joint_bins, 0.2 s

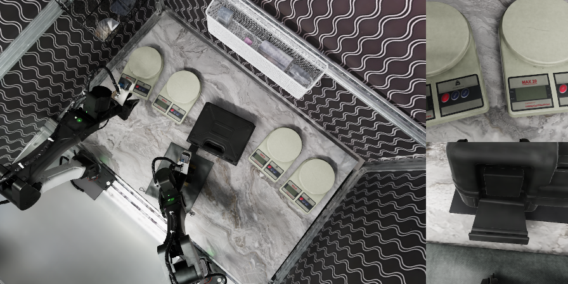R joints 60 109 47 17 32 28, 291 19 23, 76 25 -60, 32 -95 0, 0. L joints 4 67 45 -23 3 3, 336 321 152, 70 1 -71, 1 -100 0, 35. Camera 309 -103 1096, 10 8 -99, 64 -77 0

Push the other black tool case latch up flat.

123 130 133 125 123 124 0 128 128 128 128 128 128 96
